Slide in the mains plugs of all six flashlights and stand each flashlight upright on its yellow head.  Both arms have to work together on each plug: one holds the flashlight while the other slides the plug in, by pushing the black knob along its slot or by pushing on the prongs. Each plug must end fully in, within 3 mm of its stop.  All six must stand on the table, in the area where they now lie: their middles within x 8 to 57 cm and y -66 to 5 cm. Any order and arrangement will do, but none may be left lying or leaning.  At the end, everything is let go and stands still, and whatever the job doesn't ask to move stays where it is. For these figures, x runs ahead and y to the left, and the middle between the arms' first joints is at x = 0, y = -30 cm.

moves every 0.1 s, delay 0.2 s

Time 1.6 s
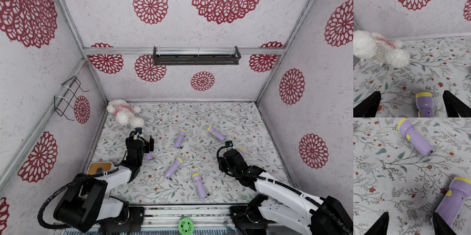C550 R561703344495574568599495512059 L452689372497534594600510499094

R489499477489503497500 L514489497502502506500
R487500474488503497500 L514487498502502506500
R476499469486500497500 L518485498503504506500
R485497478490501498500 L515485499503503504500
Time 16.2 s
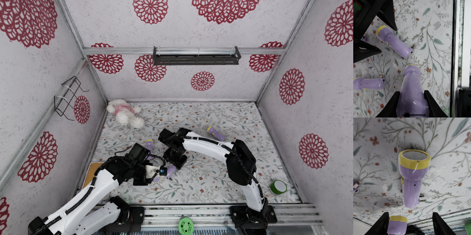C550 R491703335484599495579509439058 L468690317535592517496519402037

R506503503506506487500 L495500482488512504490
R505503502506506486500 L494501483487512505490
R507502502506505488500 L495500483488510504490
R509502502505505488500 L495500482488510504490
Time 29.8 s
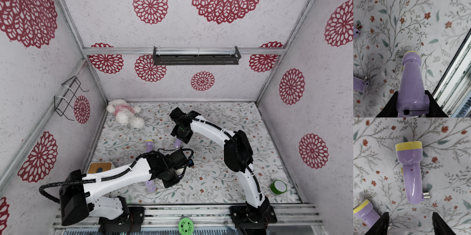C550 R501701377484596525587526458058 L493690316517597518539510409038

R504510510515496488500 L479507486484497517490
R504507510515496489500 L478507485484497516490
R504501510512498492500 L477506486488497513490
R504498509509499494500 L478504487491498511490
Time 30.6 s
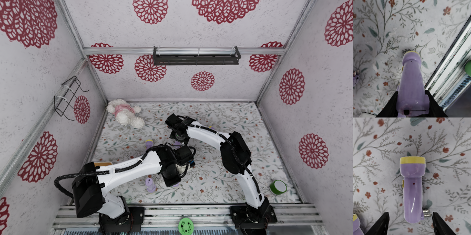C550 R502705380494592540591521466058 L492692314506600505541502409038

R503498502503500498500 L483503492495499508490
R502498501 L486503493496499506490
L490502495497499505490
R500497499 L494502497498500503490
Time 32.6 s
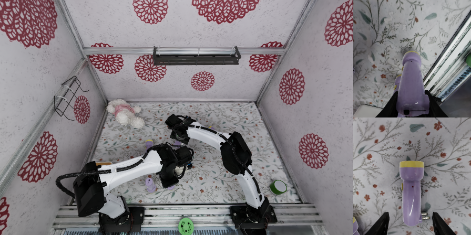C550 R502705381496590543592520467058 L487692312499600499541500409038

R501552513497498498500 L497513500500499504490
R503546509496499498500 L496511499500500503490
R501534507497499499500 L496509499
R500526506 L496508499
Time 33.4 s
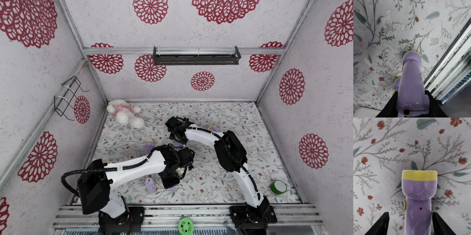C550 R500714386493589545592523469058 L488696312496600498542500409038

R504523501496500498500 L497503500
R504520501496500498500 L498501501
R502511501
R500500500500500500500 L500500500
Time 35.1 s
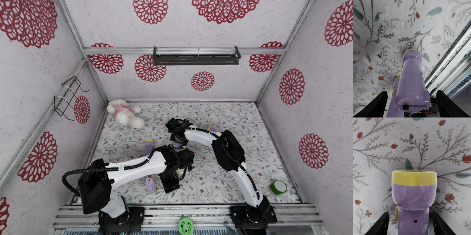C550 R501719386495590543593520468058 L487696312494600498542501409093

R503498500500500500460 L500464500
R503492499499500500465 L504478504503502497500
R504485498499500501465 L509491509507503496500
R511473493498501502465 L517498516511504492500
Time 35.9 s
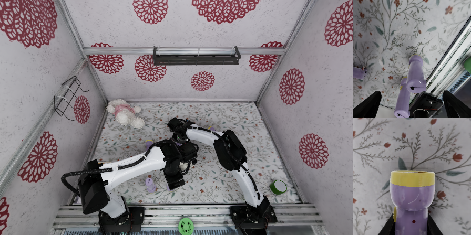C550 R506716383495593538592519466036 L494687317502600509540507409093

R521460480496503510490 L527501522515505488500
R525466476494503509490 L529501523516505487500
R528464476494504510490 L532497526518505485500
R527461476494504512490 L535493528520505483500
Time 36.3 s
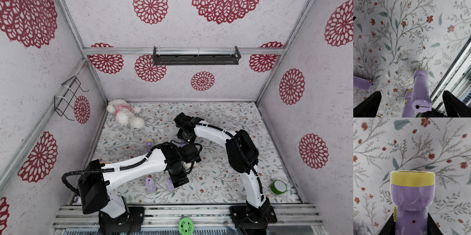C550 R511707380490593535590523464036 L499689321509598517538513408093

R523465477495504512490 L532491526518504484500
R524466475493504513490 L535486526520504483500
R525467474492504514490 L538481528522503481500
R518474478494503511490 L531482523519503484500
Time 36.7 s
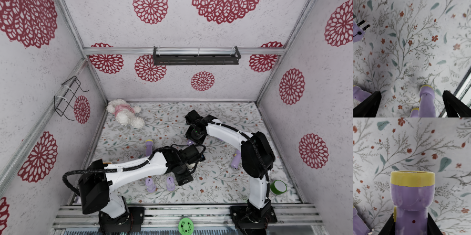C550 R521699373482594528586529457036 L507691327521593531537522410093

R518473478493504511490 L531477524520502482500
R517473476493503513490 L533473525522501480500
R520474474491504514490 L535469526524501478500
R523472474490505515490 L536463526525500476500
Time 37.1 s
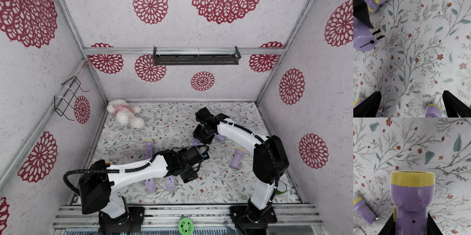C550 R528694368474594522580534451036 L515690333531584544538531413093

R517473477490505516490 L533457525525499475500
R511478477490503515490 L529455523524499476500
R505483480492502512490 L523457519521499479500
R502485482493502511490 L519457516519499481500
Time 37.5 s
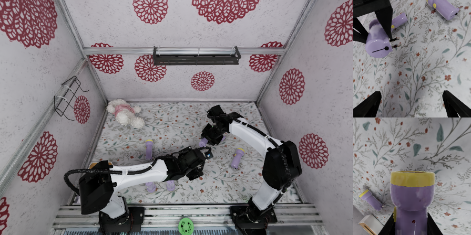C550 R536688364464592516572538442036 L522687338543570558543540419093

R500485485494501510490 L515459513517498482500
R501485486495502510490 L512461511515498483500
R501485488496502509490 L510463509514498484500
R500485489497502508490 L508465509512499485500
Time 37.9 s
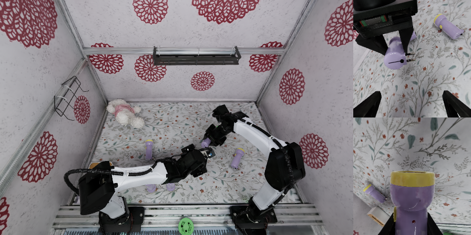C550 R537687362458590510568539438036 L526682341549557566549545425093

R500485489497501508490 L507466507512499486500
R500486489497501508490 L506465507512499486500
R500486489497501508490 L506466506511498487500
R499487490498501506490 L505469505509499488500
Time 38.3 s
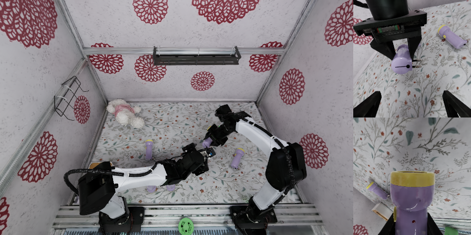C550 R538687361454588508565540435036 L528679342552550569552546428093

R498487490499500505490 L503472504508499490500
R498487491500500504490 L502475503507499491500
R499487492500500504490 L501477503506500492500
R499488492500500504490 L501478502506500493500
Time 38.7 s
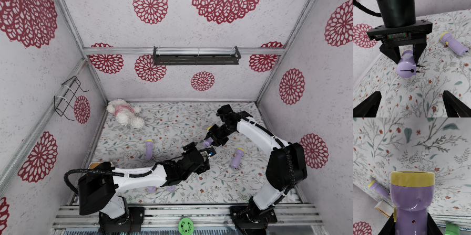C550 R538686361451587507563540434036 L529676343553545572555546431093

R499489493 L501479502505500493500
R499494495 L501480502505500494500
R500499498 L502485502503500495500
R500502499 L501493502502500497500
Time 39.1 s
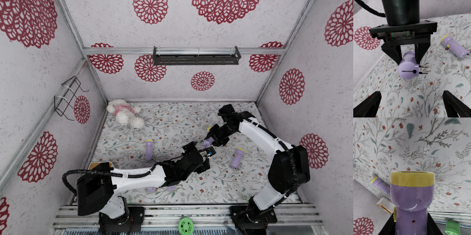C550 R538683359449586507562543434036 L529674343554542573556547432093

hold
hold
hold
hold
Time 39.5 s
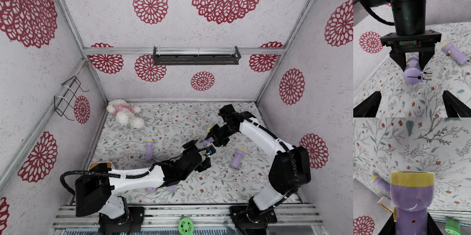C550 R538683358448585507562543434036 L529670343556537574558546433093

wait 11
L508504508499501502500
L515508516499503504500
L524510523499504504500
L527509528499505504500
L523504521500504502500
L519499515500504500500
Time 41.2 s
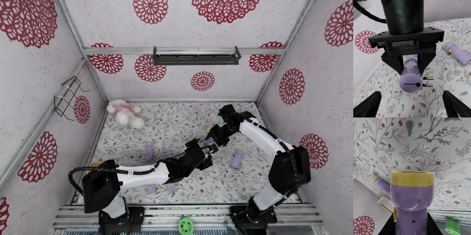C550 R538683358448585507562543434036 L533674347555541573555548432093

L512496508500503499500
L509494506
L506495505501501498460
L505496505501501499460
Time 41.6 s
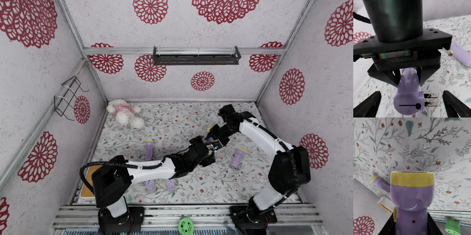C550 R538683358448585507562542434036 L537676351556542571553548430093

L505496505501501499460
L504495505501500498460
L505496504501500498460
L506497501500501498464
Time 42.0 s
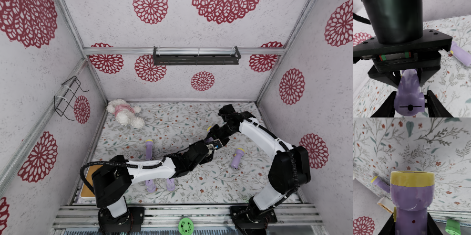C550 R538683359449586507561542433036 L537675352556542571553549430038

L505497500500501499464
R498499499 L504497500500501499464
R498499499 L503497499
R498499499 L502497499
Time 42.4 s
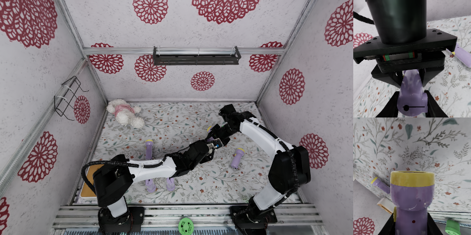C550 R539683359449586507561542433036 L538675353556542571552549430038

R497499499 L502497499
R498499499 L502497499
R498499499500500500524 L502497499
R498498499500500500524 L502497499
R502492498500500500522 L502497499
R510486500
R519473500 L496501500
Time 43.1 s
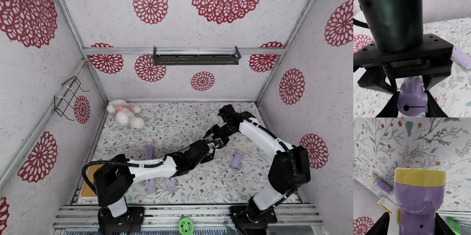C550 R537683358448585506562542434058 L539675352558542570551548429038

R525463499 L495502499500498501490
R523467498 L495502499
R525482493501499496500 L488509487494497503490
R528494489501497493500 L482517475488496506490
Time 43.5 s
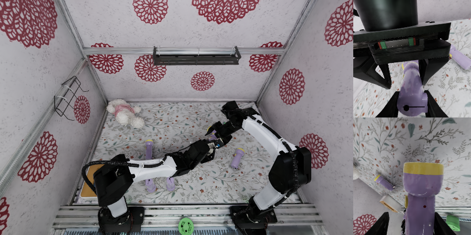C550 R541676360448585507560543433059 L539674352558541570552548429038

R536508488502497489500 L476521466484495508490
R542518489504497486500 L471521463482494509490
R540523489504497485500 L470518470484493508490
R541526491504497484500 L468521473483492510490
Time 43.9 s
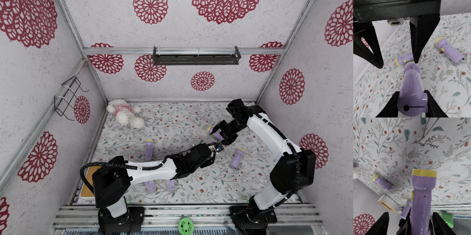C550 R547676358451587506563540434059 L538678345557550565550542424038

R541526495506497483500 L468522473482492511490
R540524497507497484500 L471519475484492510490
R541524497507497483500 L474513474483493509490
R542525498508497482500 L476509474482493508490
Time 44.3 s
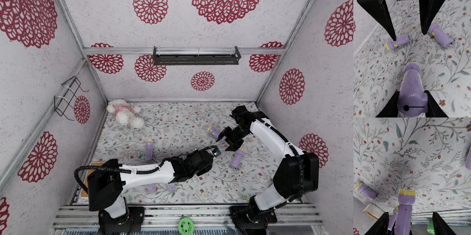C550 R556684354462592505569532435059 L532684337549564559550534421038

R539522499507497484500 L478506477484494507490
R540522499507497482500 L478507476483494508490
R538519500507497482500 L477509476482494509490
R534516499506497483500 L479508479484495509490
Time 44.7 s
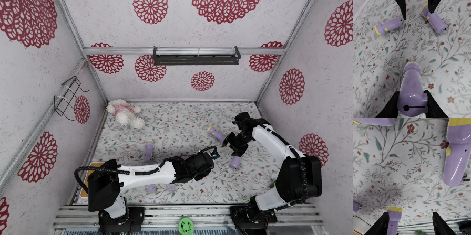C550 R566694351475596508575525439059 L528688330541577549552524418037

R532513500506498484500 L479510481483495510490
R530511501506498484500 L479513482483495511490
R528510500506498484500 L480514483484496511490
R525507500505499486500 L481515485486496511490
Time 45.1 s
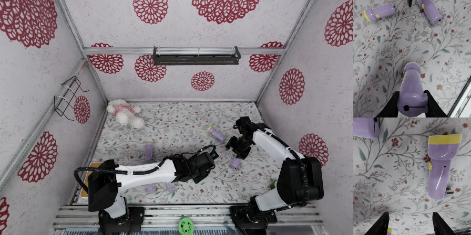C550 R573699350486598511580517442059 L527687325538584539554514417037

R522505501505499487500 L480514487486496511490
R521504501505499487500 L481512490486496511490
R520504500504499486500 L482511491486495511490
R519504499504499486500 L481512491486495512490
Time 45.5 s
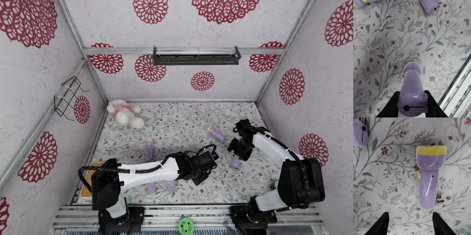C550 R577702350495599514581512443059 L526689322533590529554507416037

R517501500503499488500 L481511492489496511490
R517501499503499488500 L480511492489496511490
R517500500504499488500 L479510492488496511490
R515500499503499489500 L481508494490496510490
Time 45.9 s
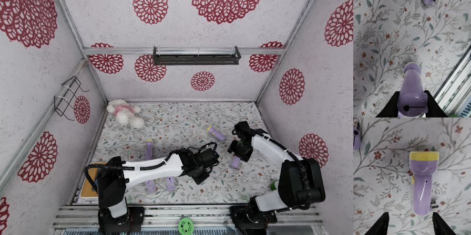C550 R579704350502599515583507444059 L525690320529593521555502417037

R513498499502500491500 L482508495493497509490
R512497500502500493500 L482508495495497508490
R511497499502500494500 L482507495496498507490
R511497499502500495500 L483507496496498507490
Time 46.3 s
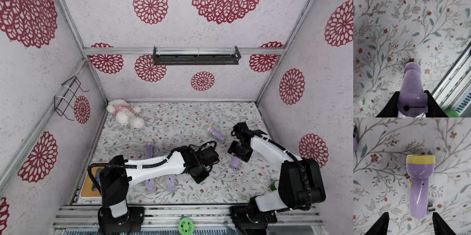C550 R580705350507598516584503446059 L525690320526595517556500417037

R509498499501500496500 L483507497496498507490
R507499499500500497500 L485506497497498507490
R504500499 L488505497498498505490
R503501499 L493504498499499503490
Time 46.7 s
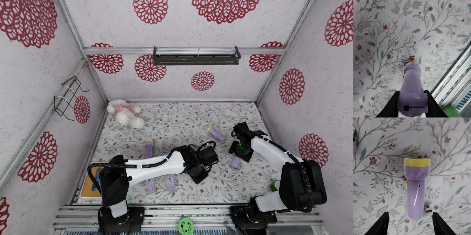C550 R581704350510598518584501446059 L523691320524596516557499418037

L496503499
L498502499
L499502499
L499502499
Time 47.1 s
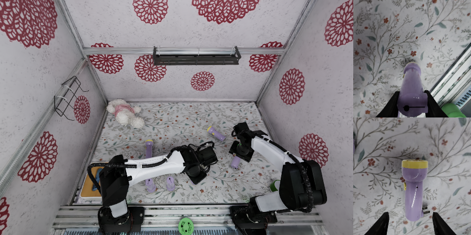C550 R582704350512598518584500446059 L521691319521597514558500418037

L499502499
hold
hold
hold
hold
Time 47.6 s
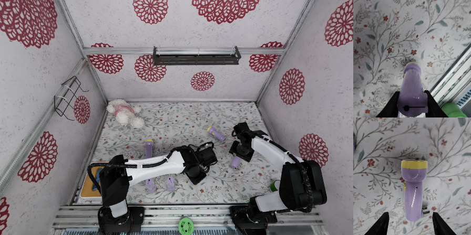C550 R582704350512598518584500446059 L520692319520597514558500419037

hold
R502514502505500497500 L501503500
R506528504510500494500 L501507500501500500490
R508538508513500492500 L501510500
R508535519518500492500 L502510501
R504518527518500495500 L502507501
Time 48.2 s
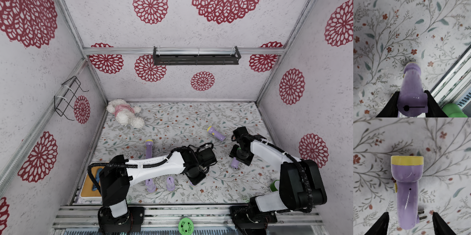C550 R585714345516597517584496446059 L520694319519597514558500419037

R503511525514500496500 L503505501
R500504525511500498500 L503504501
R500501519508500498500 L503502502
R500501512505500499500 L502502502
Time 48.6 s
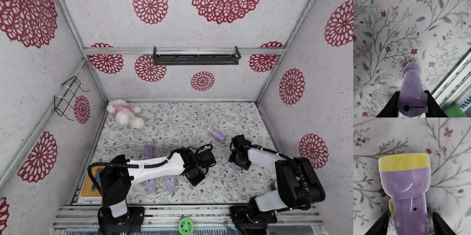C550 R586720348519594527584498446059 L520696319519597514558500419037

R500499509504500499500 L502501501501500501523
R500500507 L502501501501500501523
R499500506 L502501501501500501521
R499500505 L502501501
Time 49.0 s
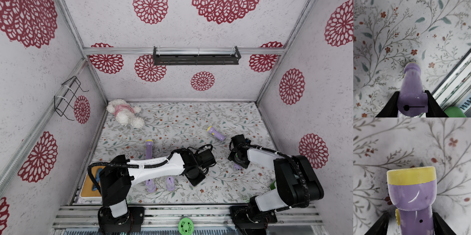C550 R586720351519593531584500446059 L520696319520597514558500419058

R500500504 L502501502
R500499503 L501499502
L501498502
L501497501
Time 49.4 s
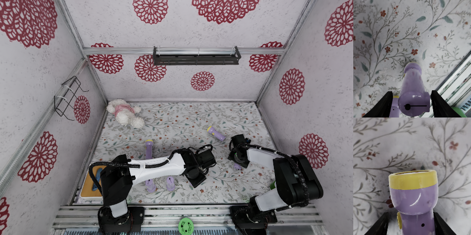C550 R586720352520593532584501445059 L520697319518597514559501419059

L501497501
R499500499499499500460 L500491500
R499499499499499500460 L498484498
R498493500499499500460 L497472498
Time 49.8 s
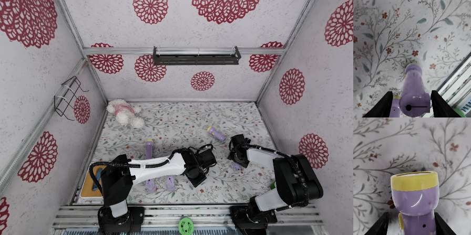C550 R586720353520592532584501446050 L520696319519597515559501419059

R497486500499500501466 L495462497501501501500
R490473502499499503466 L499466502505501499500
R483461505499499505466 L502476506508501499500
R476451509500499508490 L504485509511501499500
